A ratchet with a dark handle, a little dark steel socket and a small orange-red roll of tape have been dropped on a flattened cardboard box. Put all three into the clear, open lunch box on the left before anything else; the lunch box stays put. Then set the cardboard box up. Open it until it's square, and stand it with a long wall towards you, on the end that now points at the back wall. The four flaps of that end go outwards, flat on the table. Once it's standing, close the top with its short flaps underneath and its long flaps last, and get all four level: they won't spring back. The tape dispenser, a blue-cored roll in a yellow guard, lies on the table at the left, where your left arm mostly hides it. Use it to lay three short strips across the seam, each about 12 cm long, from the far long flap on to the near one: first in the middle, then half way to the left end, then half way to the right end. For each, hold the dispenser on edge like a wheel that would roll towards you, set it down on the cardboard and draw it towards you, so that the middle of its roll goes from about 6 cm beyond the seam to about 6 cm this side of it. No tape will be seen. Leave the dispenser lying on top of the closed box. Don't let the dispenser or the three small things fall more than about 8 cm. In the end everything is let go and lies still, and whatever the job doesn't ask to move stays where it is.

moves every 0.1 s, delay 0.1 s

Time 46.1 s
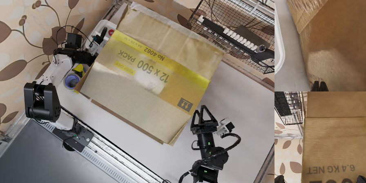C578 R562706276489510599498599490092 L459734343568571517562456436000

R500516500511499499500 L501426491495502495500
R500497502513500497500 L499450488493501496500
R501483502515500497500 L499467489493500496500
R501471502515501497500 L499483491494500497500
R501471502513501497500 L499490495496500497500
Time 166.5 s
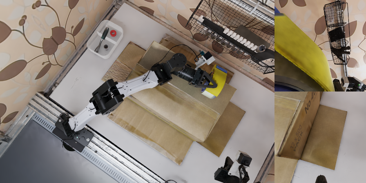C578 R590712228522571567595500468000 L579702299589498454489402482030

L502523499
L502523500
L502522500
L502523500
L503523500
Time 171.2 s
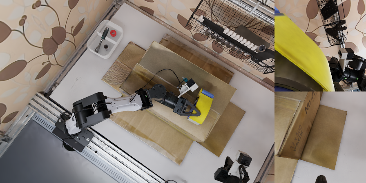C578 R590712228522571567595500468000 L562704272589493455481405477030

L492506501496502508490
L492506501496502508490
L493506501496502508490
L493506501496502508490
L492506501496502508490
L492505500496502508490
L492506501496502508490
L492506501496502508490
L492506501496502508490
L493506501496502508490
L494491503496502508490
L495477505496502508490
L494463507496502507490
L490450507497502505490
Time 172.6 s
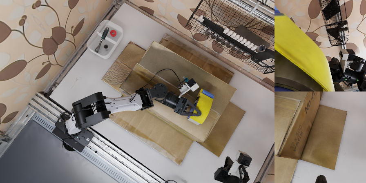C578 R590712228522571567595500468000 L563703272590497456486403479030

L483451509501501505490
L476453511506501506490
L468453514513501508490
L464452516518501510490
L461451518522501511490
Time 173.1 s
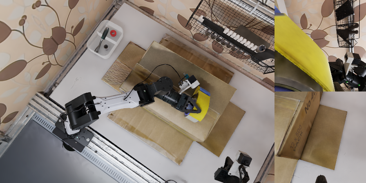C578 R590712228522571567595500468000 L560702276588518457507403476031

L459450516524501511490
L457450515526502510490
L456450513527502509490
L454453514530502511490
L454455515533503513490
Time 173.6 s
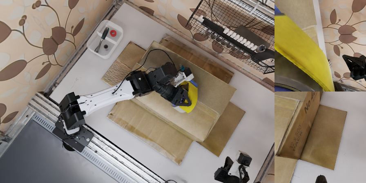C578 R590712228522571567595500468000 L548703284576554464536418455030

L454461517536503516490
L456472520538503519490
L454486521538502523490
L454491522538502525490
L457489520538502524490
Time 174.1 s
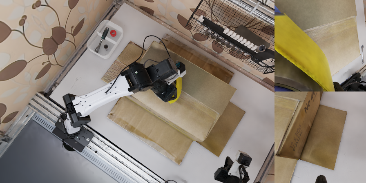C578 R590712228522571567595500468000 L532705292548587490558460429030

L461485522537502522490
L473483518527502513490
L485483515518501505490
L495484511510500498490
L502486508507500495490
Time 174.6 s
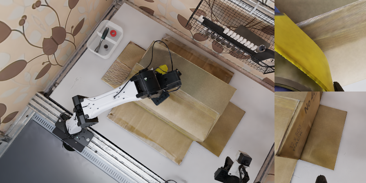C578 R590712228522571567595500468000 L520712296517598511560498420030

L506489505504500494490
L508492504503500494490
L509491504503500493490
L509489504503500493490
L509490503503500493490
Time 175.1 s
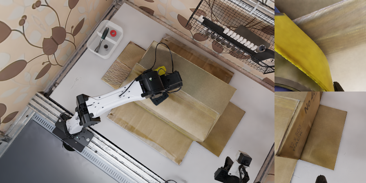C578 R590712228522571567595500468000 L519718296511599510560501420030

L509492503502500494490
L509492503502500494490
L509492503502500493490
L509491504503500493490
L509492504503500493490
L509492503502500493490
L509491503502500493490
L509491503502500494490
L509491503502500494490
L509491503502500494490
L510491504503500493490
L510491504503500493490
L510491504503500493490
L510491504502500493490
L507496503502500495490
L506500502501500496490
L505502502501500496490
